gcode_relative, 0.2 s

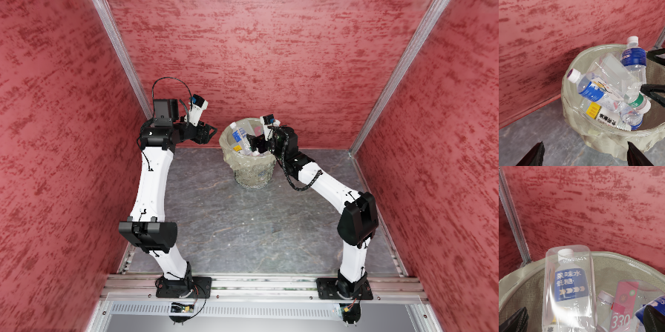R 510 30 345, 83 54 -14, 54 -84 0, 86. L 453 218 417, 74 -49 -47, -55 -84 1, 59. Camera -126 68 903, 63 -1 -77, 1 -100 1

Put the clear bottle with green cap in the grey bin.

T1 G91 G1 X-14.3 Y-9.7 Z25.2 A0.0 B-0.2 C0.0 S86.5
T2 G91 G1 X0.0 Y0.0 Z0.0 A0.0 B0.0 C0.0 S59.5
